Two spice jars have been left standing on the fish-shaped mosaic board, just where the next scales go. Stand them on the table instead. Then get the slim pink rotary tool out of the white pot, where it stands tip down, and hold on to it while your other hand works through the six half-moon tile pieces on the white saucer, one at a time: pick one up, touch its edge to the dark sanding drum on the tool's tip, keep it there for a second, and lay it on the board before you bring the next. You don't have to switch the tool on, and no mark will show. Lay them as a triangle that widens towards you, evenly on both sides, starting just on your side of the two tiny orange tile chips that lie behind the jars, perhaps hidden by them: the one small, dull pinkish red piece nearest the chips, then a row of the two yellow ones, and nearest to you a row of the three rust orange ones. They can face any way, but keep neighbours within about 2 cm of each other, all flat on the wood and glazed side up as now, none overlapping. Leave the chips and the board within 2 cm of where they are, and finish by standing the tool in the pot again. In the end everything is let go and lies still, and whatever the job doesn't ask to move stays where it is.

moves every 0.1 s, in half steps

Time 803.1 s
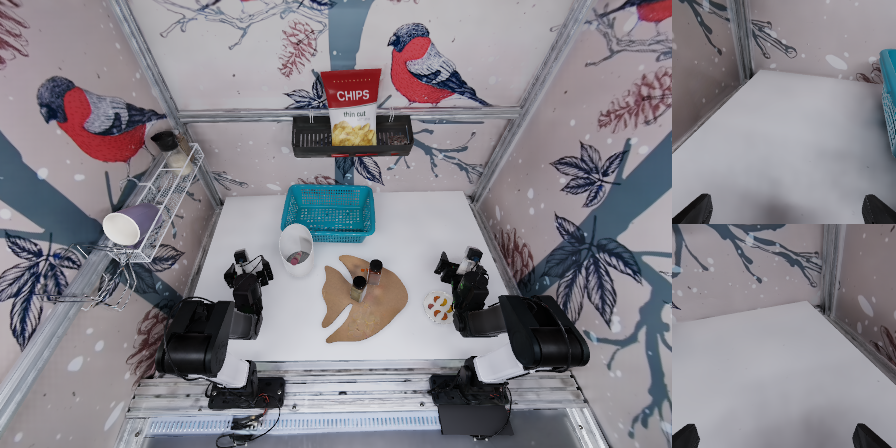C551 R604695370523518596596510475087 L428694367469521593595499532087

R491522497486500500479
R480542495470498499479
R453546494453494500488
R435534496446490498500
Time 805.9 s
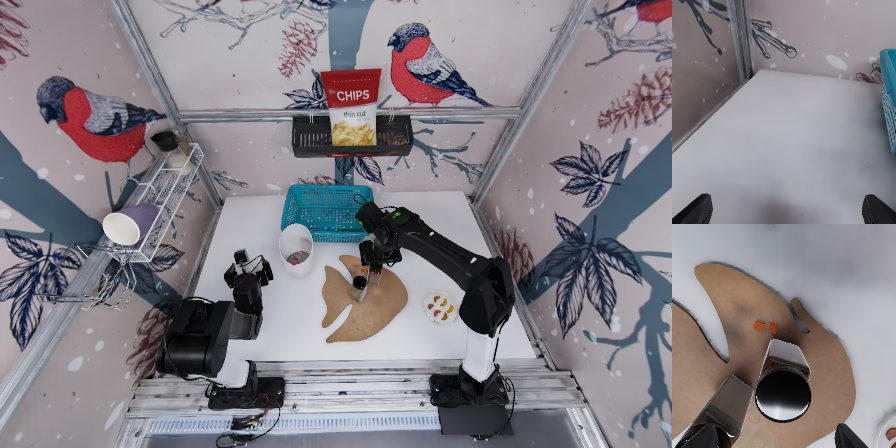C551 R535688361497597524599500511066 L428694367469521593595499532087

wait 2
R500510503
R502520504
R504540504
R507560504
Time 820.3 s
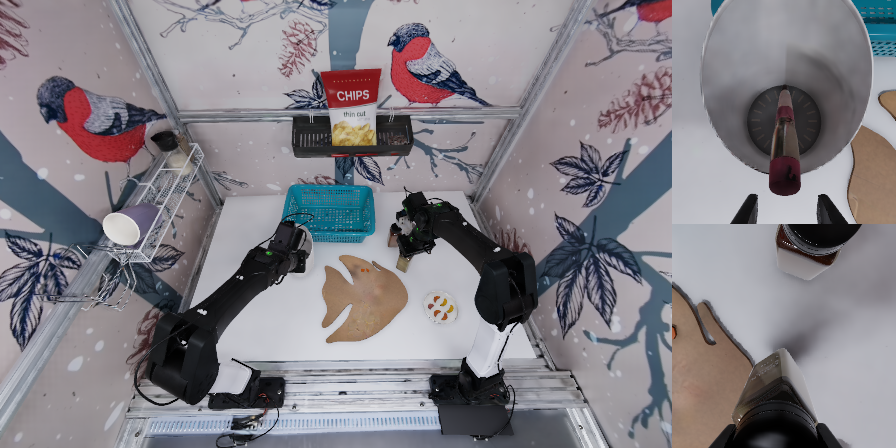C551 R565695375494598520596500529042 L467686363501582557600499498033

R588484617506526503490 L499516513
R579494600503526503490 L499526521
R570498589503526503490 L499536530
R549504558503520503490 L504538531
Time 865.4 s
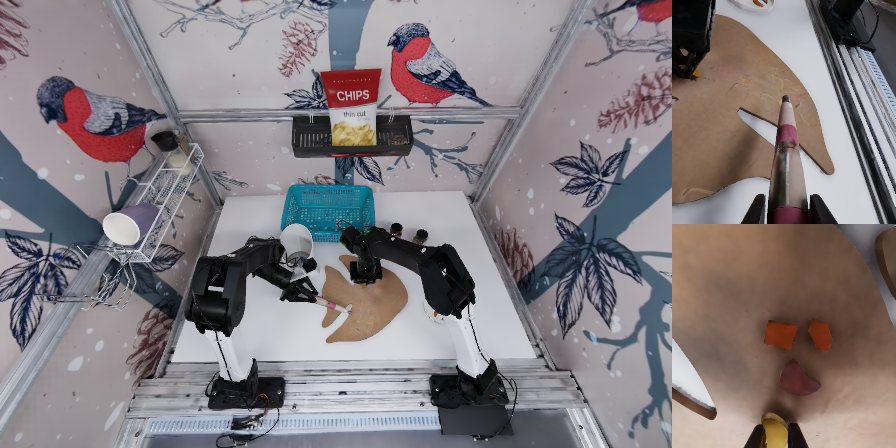C551 R527720357500600499600500501011 L487699337581551473490465407024

R500494503
R500494503
R500494503
R500494503
R500496503
R500496503
R500496503
R499502501
R497506503
R497510503
R497516503
R497518503
R500520500
R500518497499500499514
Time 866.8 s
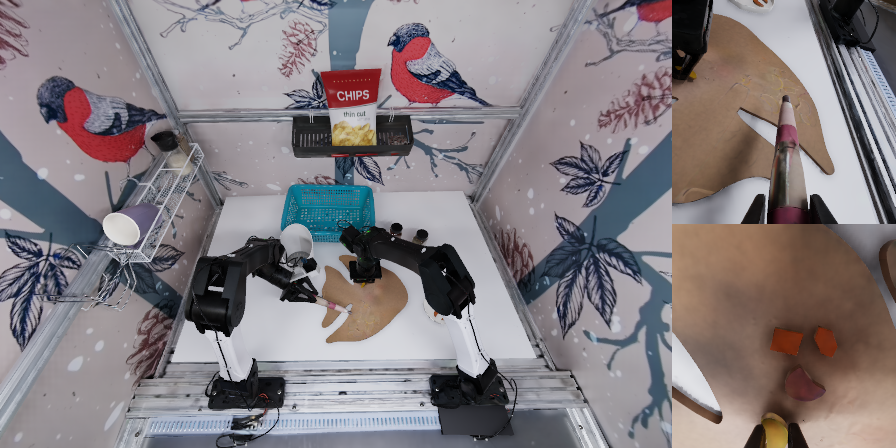C551 R526720358499600501600501501012 L487699337581551473490465407024

R501518496497500497508
R501516496497500497506
R501514496
R501498496
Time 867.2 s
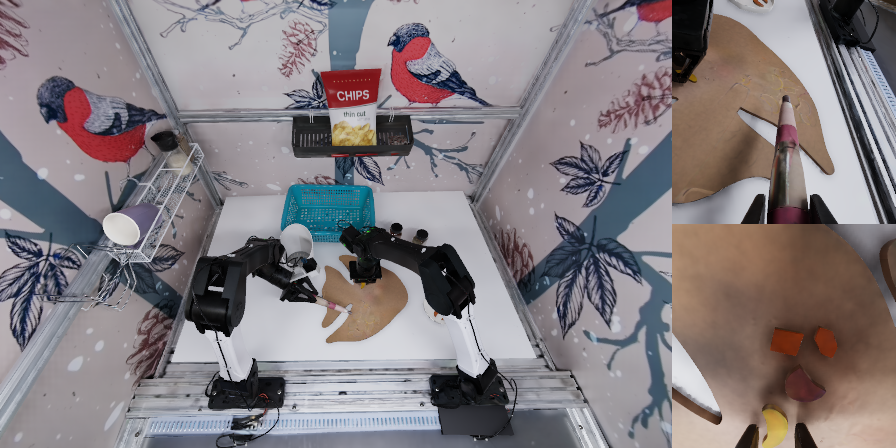C551 R526721358499600501600501501019 L487699337581551473490465407024

R501482496
R503460497
R501440499
R514450494500504500510
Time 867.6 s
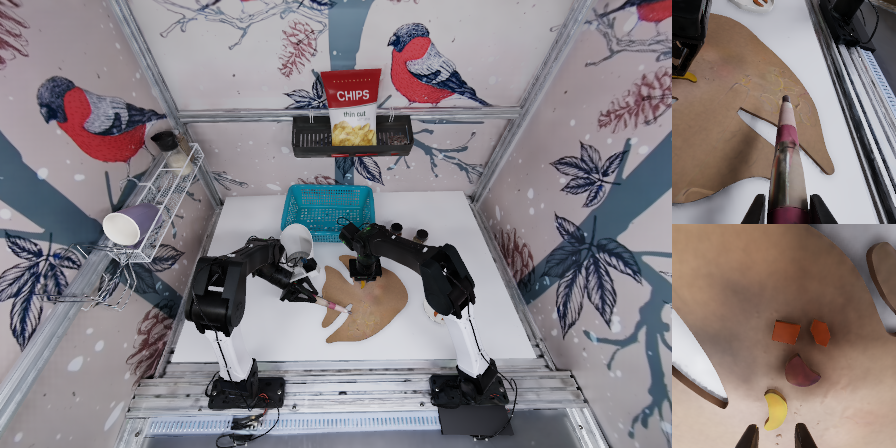C551 R526717358500600500600500501021 L487699337581551473490465407024

R529464487499506499510
R564474476499516499506
R590474470501524501500
R621472469506536503500
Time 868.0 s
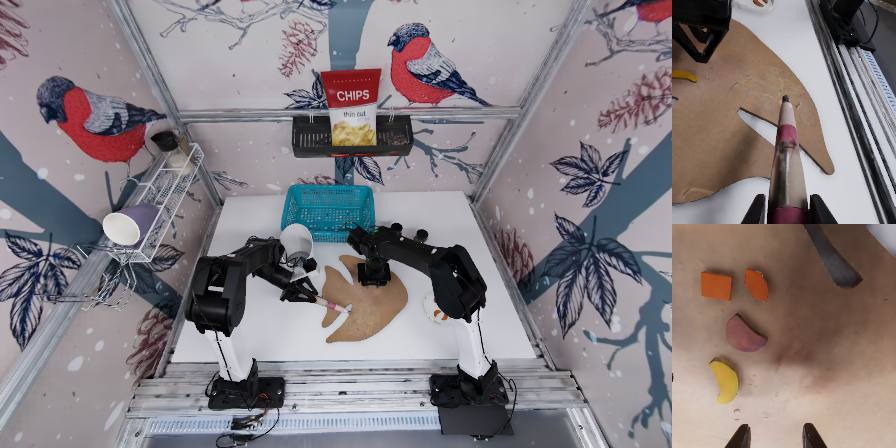C551 R536716351503600495600496495028 L487699337581551473490465407024

R634470476509542505500
R637474478511544505500
R637480475511544505500
R635486474510544504495
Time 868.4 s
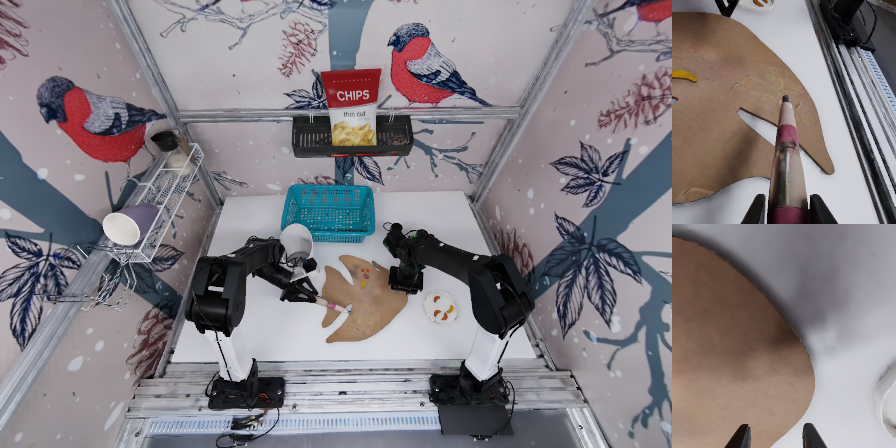C551 R560714344502600495596497472028 L487699337581551473490465407024

R637488473510542504495
R638488471510542504500
R638488468509540503500
R625496470507532501500
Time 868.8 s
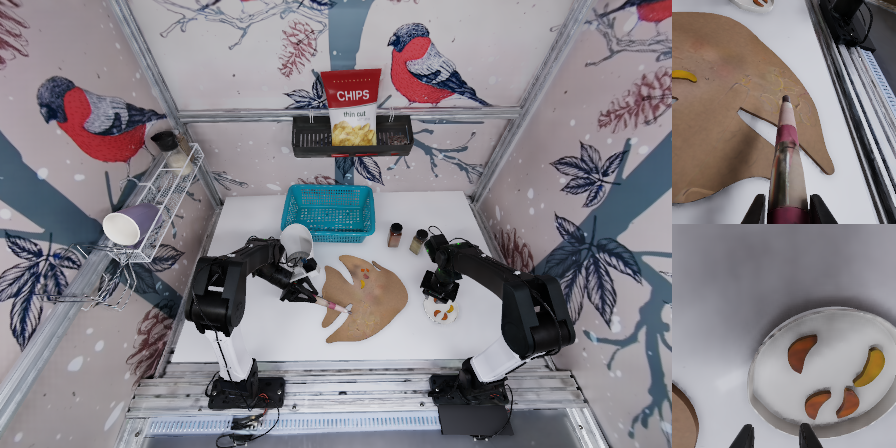C551 R583714338500600497585498447024 L487699337581551473490465407024

R611504473507526501500
R580516480506516500500
R558522486506508500500
R528520499508500500500
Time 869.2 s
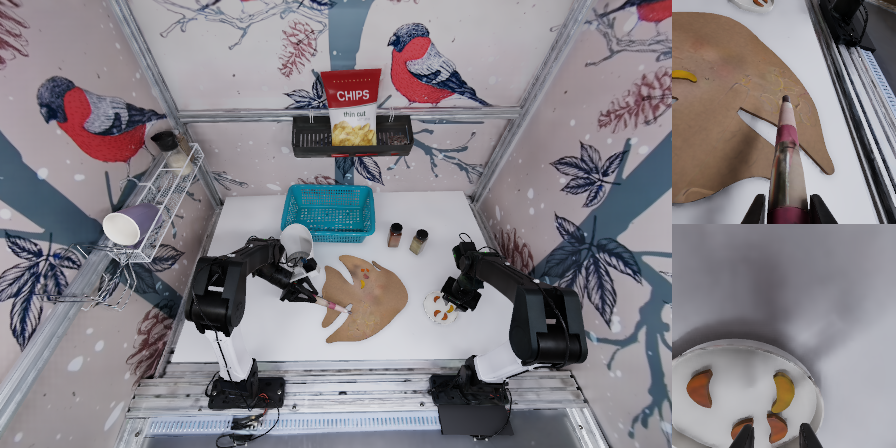C551 R596717334500600496577498437024 L487699337581551473490465407024

R514516505508498500500
R507506510508498500500
R506502508506498500500
R506500506
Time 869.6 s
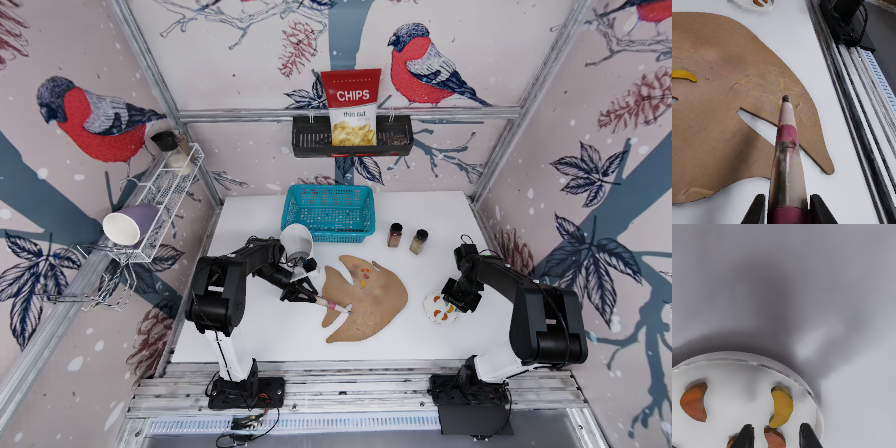C551 R597719335500600499578499437024 L487699337581551473490465407024

R504500501
R506500500
R506500500
R504500498
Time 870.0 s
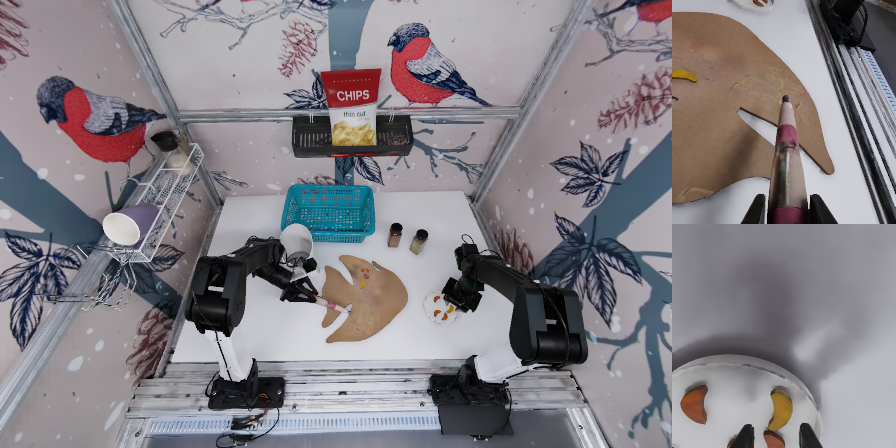C551 R597719335500600499578500437024 L487699337581551473490465407024

hold
hold
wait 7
R501504501
R501512501
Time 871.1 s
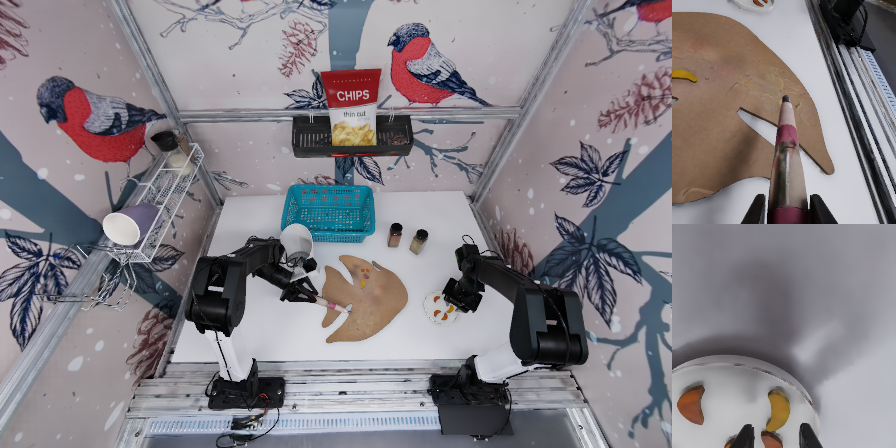C551 R597719335500600499578500438024 L487699337581551473490465407024

R500516500
R499518501
R500516503
R500516503
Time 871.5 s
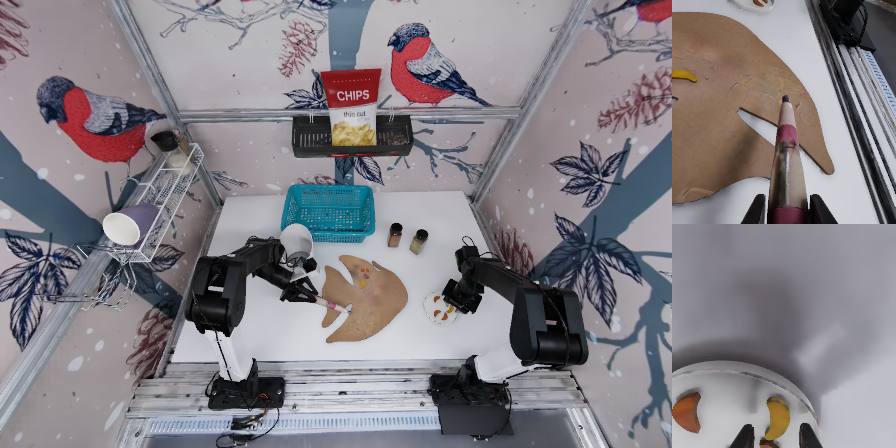C551 R597720335500600501578501438024 L487699337581551473490465407024

R499516501
R499518499
R500520497
R498520496
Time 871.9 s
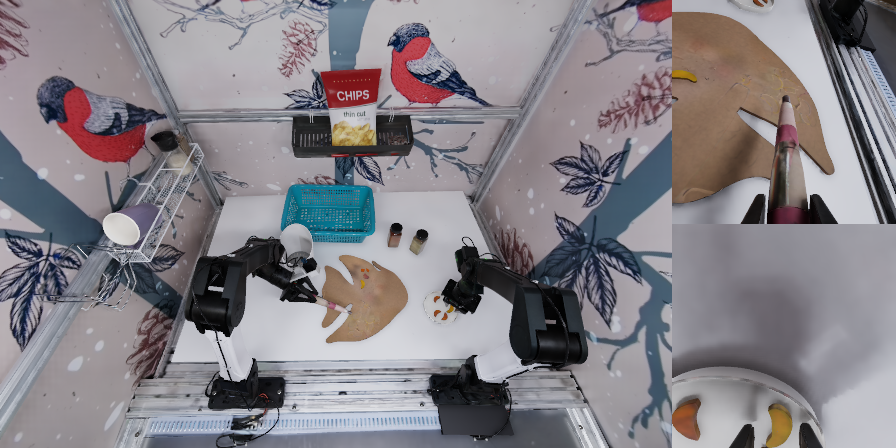C551 R597721335500600501578501438024 L487699337581551473490465407024

R500516497
R499514499
R499512499
R500512497
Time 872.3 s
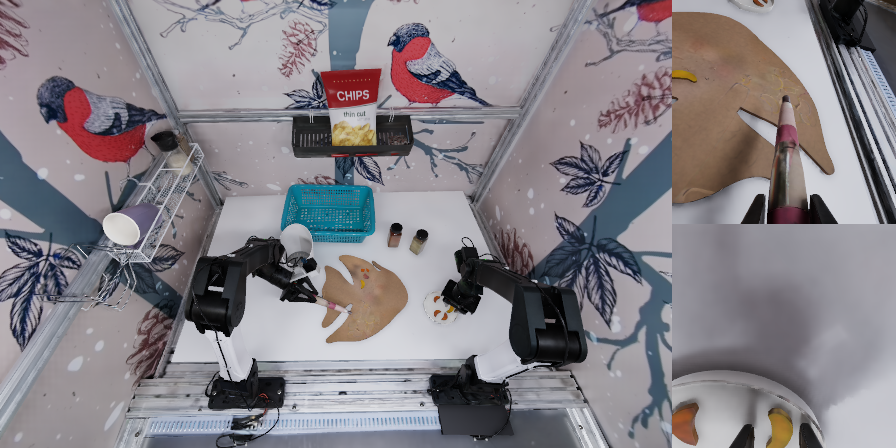C551 R597722335500600501578501438024 L487699337581551473490465407024

R498510496
R498508496
R499504499
hold
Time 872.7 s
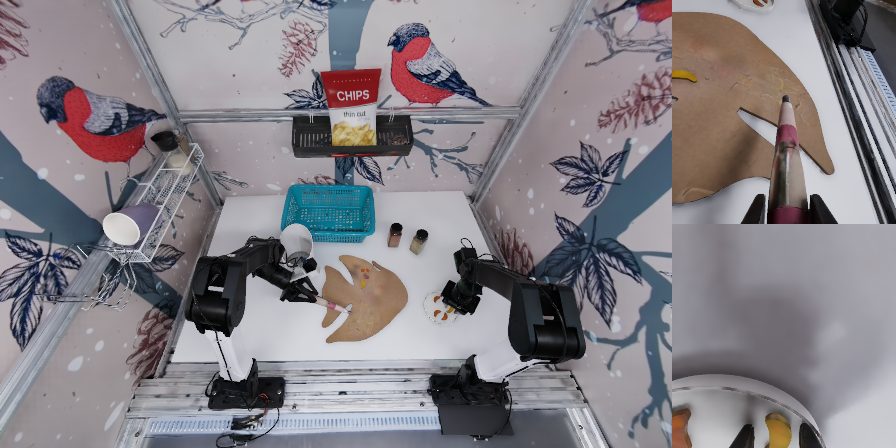C551 R597723335500600500578500438024 L487699337581551473490465407024

hold
R500504500
R500504500
R500504500
R500504500
R500504500
R500504500
R500504500
R500504500
R500504500
R500504500
R500504500500502500475
R500504500500502500475
R501504496499502499489
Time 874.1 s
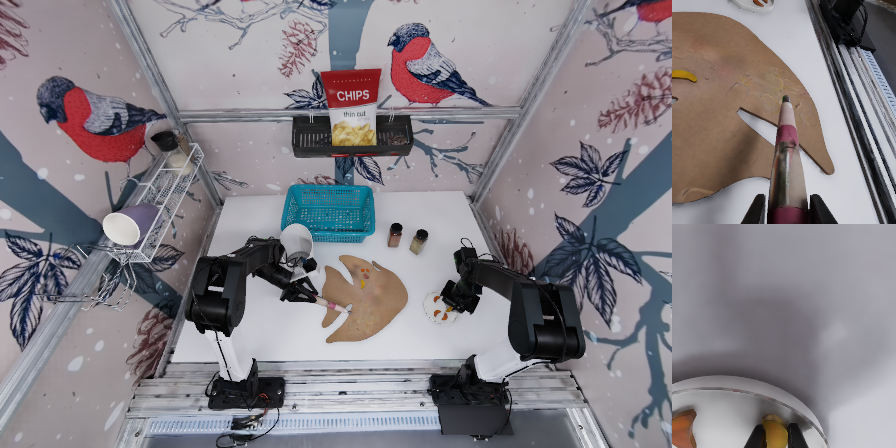C551 R597723335499600500578501438011 L487699337581551473490465407024

R501504496499502499489
R501504496499502499489
R501504496
R501504496
R501498496
R501490496
R501480496
R501470496
R501464496
R500458500
R482448505504496498490
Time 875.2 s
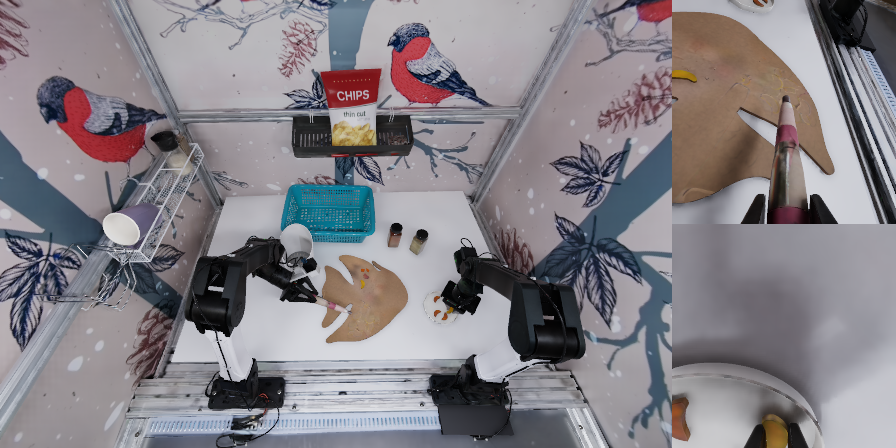C551 R597722334499600497578499437011 L487699337581551473490465407024

R463440501506492497490
R428440495506486497490
R399442487506480497490
R376450479504478498490
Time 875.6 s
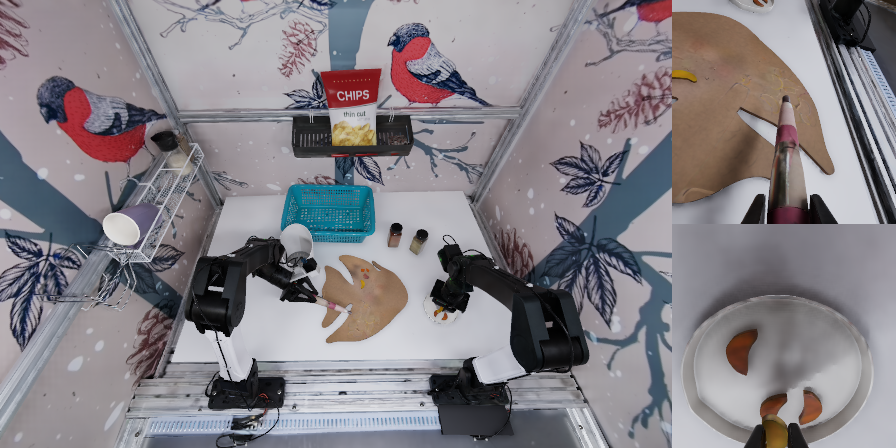C551 R584716332499600498586499448011 L487699337581551473490465407024

R368456476504480498490
R365458476504480498490
R361460478506482500490
R361464478504482498490
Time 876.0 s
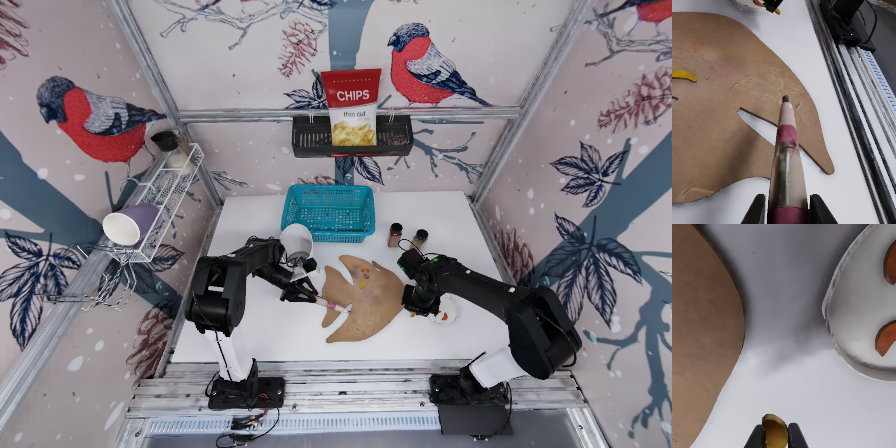C551 R560712327500600499594500466011 L487699337581551473490465407024

R362470476503484497490
R362470476501482499490
R364468478504482498490
R362466476504480498490
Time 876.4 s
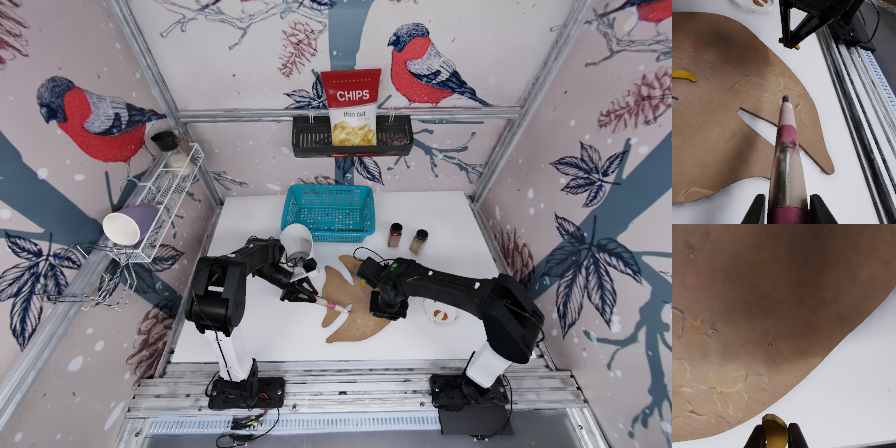C551 R536710323500600499598500482011 L487699337581551473490465407024

R362468474503478497490
R379476479503480497490
R398484483503482497490
R438496490501490496490
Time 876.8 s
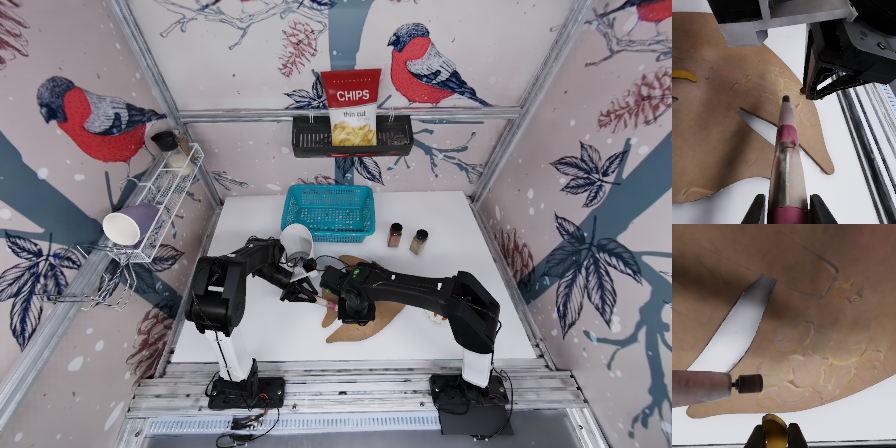C551 R515710320499600499600501495011 L487699337581551473490465407024

R462502497501494496490
R486504500
R497502503
R497492503
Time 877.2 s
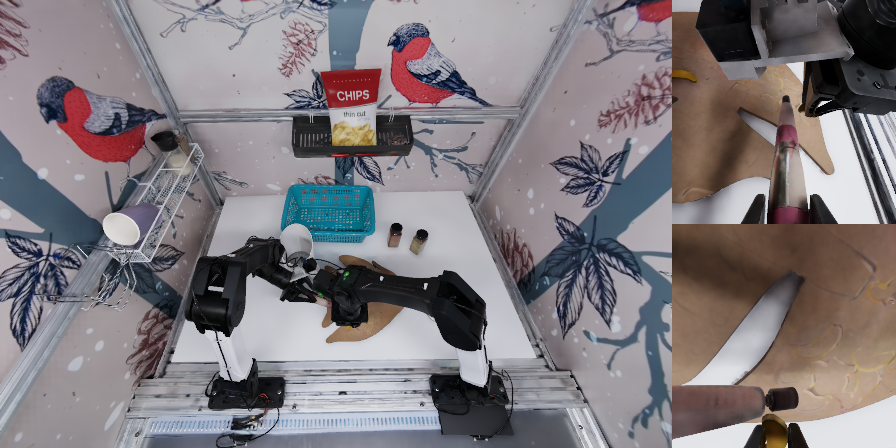C551 R512713320501600498600499497011 L487699337581551473490465407024

R497488503
R497488503
R497488503
R497488503
R497488503
R497488503
R496490502
R496490502
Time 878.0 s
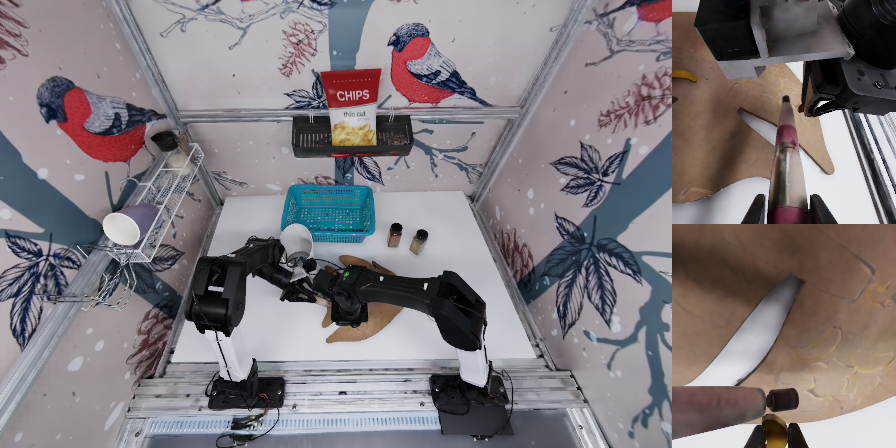C551 R512712320501600499600499497011 L487699337581551473490465407024

R497490500
R500492500
R500494500
R500496500
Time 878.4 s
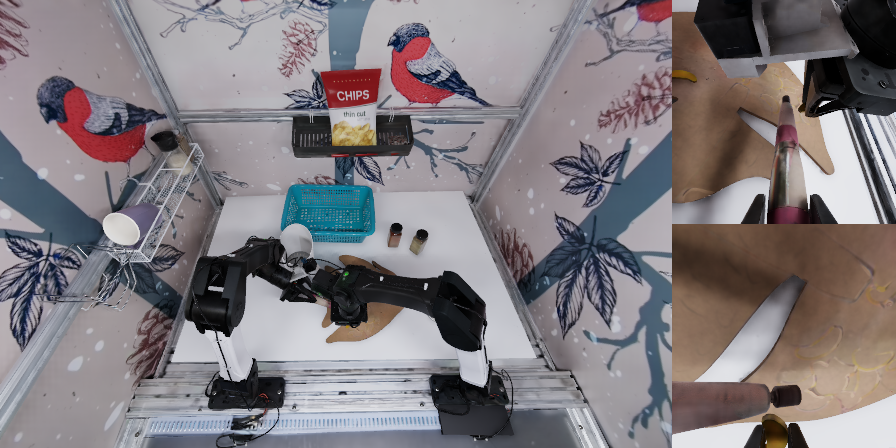C551 R512712320501600500600499497011 L487699337581551473490465407024

R500496500
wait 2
R502498504
R506498508
R509498514
R512498520
R512498520
R513498524
R510498518
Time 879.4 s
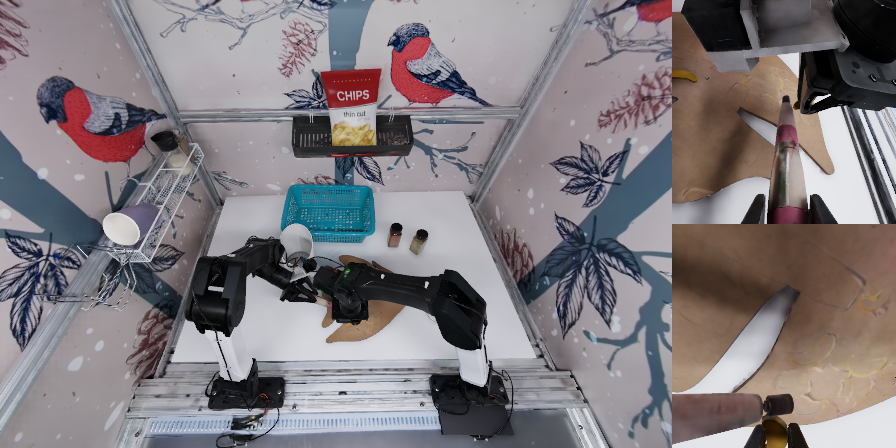C551 R513712322501600500600499496011 L487699337581551473490465407024

R507496513
R504496510
R506496508
R503498508
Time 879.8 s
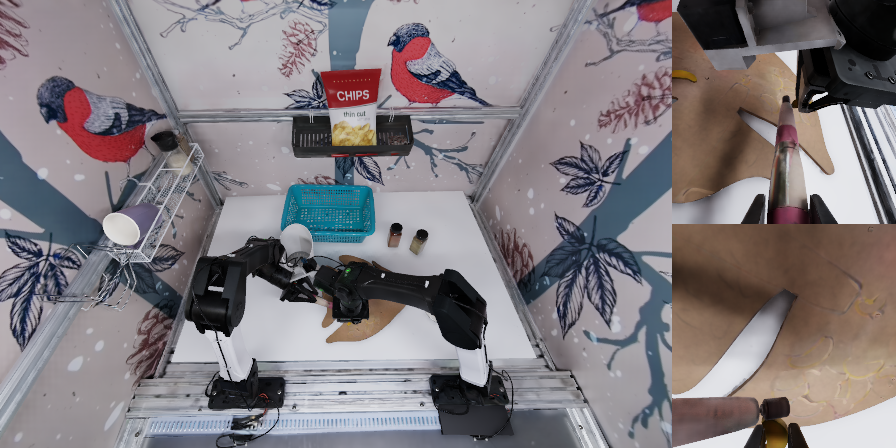C551 R513712322502600500600498497011 L487699337581551473490465407024

R503498508
R503498508
R502498504
R500498503
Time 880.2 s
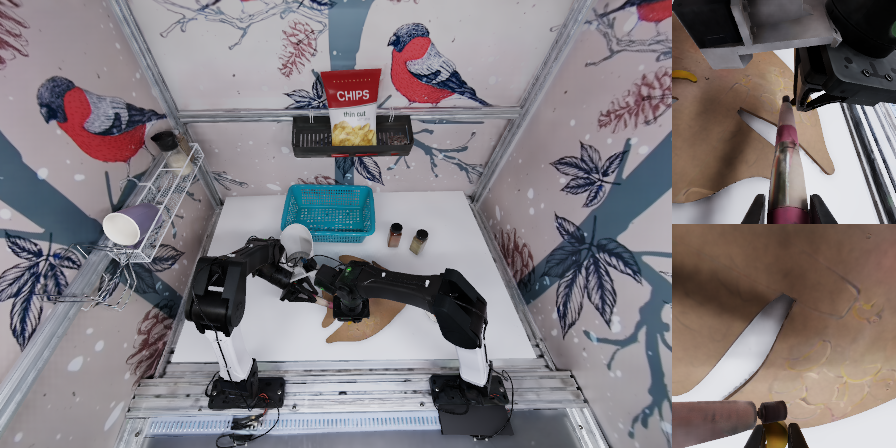C551 R513712323502600500600498498011 L487699337581551473490466407024

R500498503
R500498503
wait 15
R507500496
R512500490
R538502492
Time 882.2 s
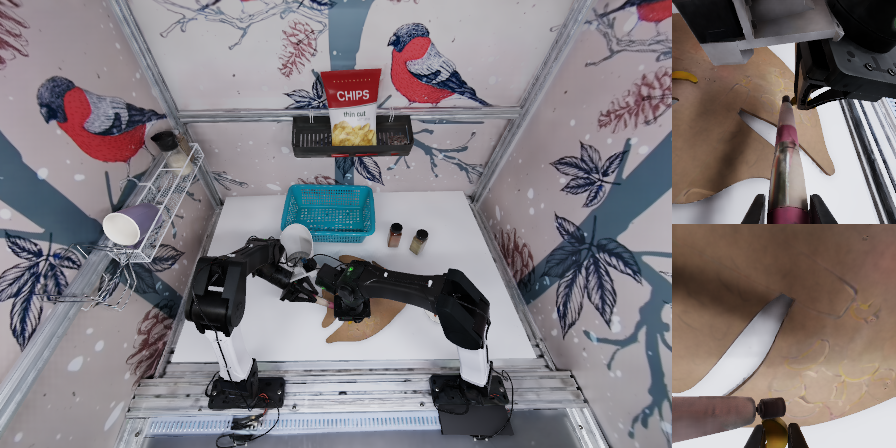C551 R514711323500600500600500498011 L487699337582551473490465407024

R561504494
R570510531498498496490
R564512566497494497490
R551516601497490497490 L502500504
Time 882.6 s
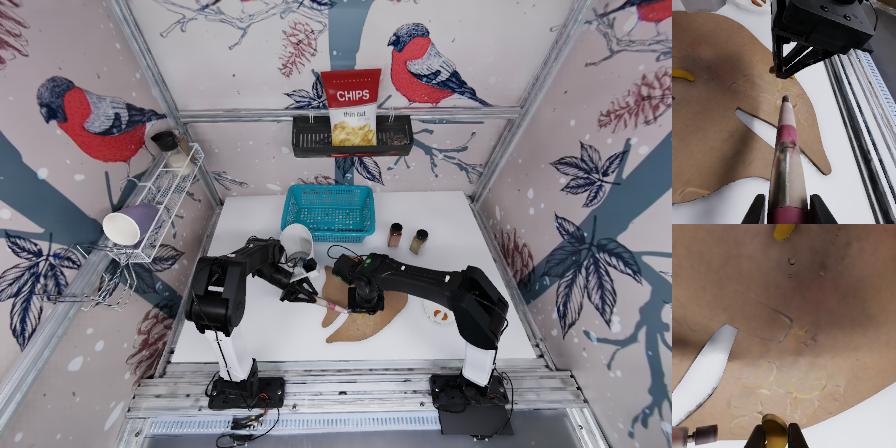C551 R525710331499600502600501493011 L487699336581551472490464407024

R542520615497486497490 L502500504
R530526617496482496490 L502500504
R528538610493480493490 L500500506
R524552576488480492490 L500500506
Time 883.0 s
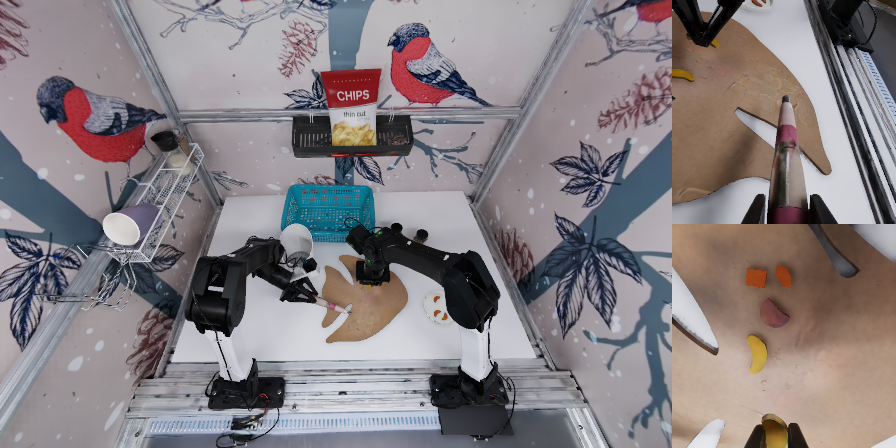C551 R530710353497600505600503494011 L487699336581551472490464407024

R518562548488482492490 L500500506
R509564511487484493490 L502500504
R500560494489486495490
R493546490490490496490
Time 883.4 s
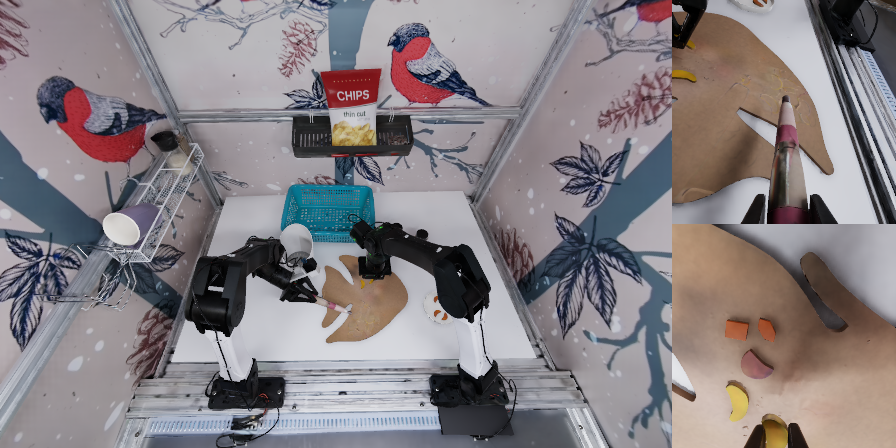C551 R533715359499600504600501499011 L487699337581551473490465407024

R493540487490492496490
R495538485490494496490
R497538483490494496490
R497536483490494496490
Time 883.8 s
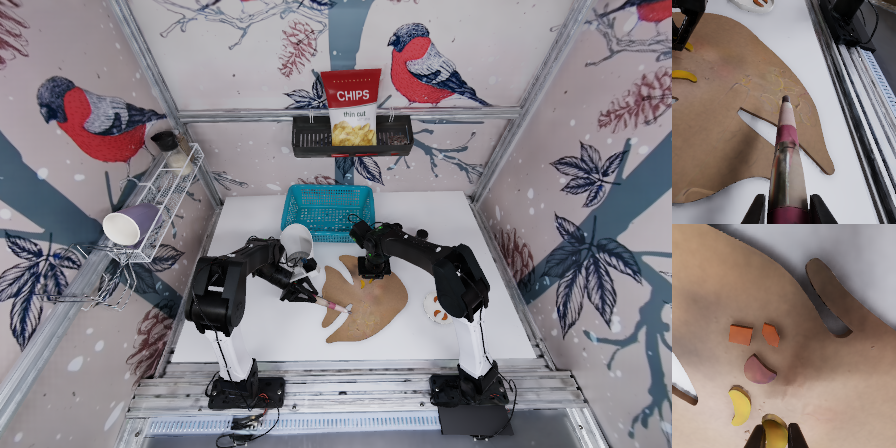C551 R533715359498600504600502499011 L487699337581551473490466407024

R498536482489494495490
R498532482489496495490
R498522484491498497490
R498508490
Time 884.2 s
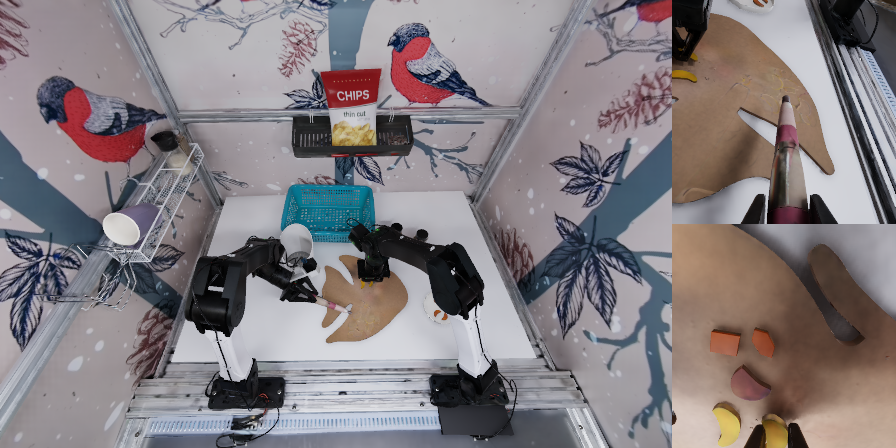C551 R533720358501600501600499500011 L487699337581551473490465407024

R497500492
R497498492
R498498493
R498498493
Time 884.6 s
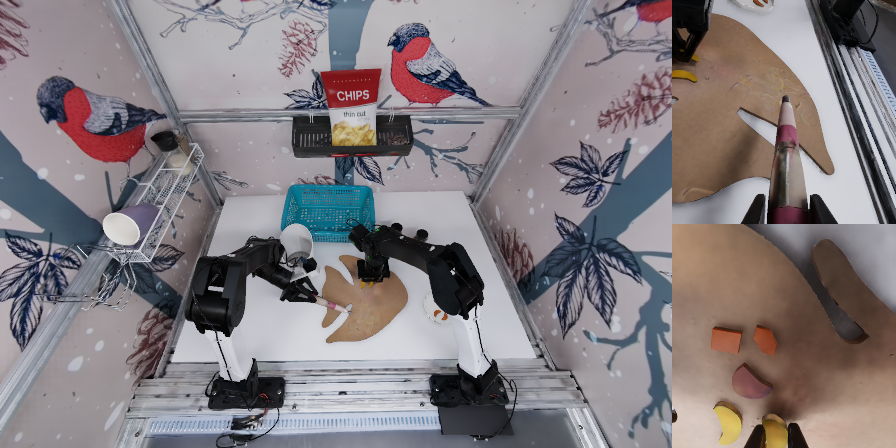C551 R533720358500600500600500500011 L487699337581551473490465407024

R498498496
R500498497
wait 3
R497502500
R497508500
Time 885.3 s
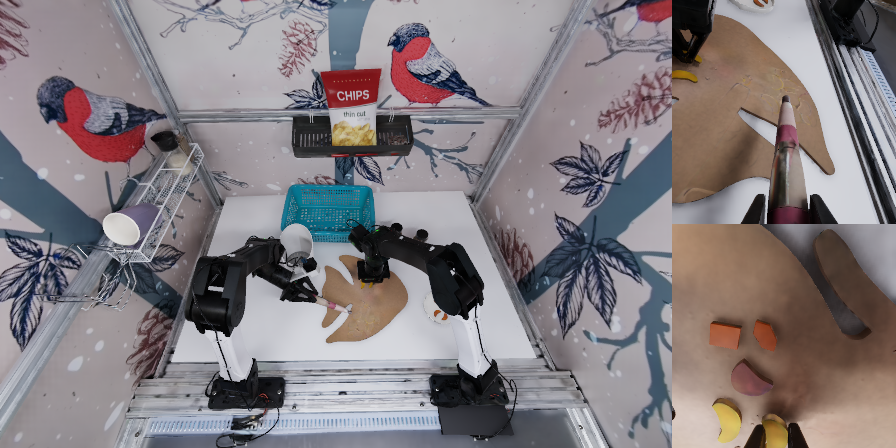C551 R533720357501600499600499501011 L487699337581551473490466407024

R497512500
R497516503
R494514506
R495514509
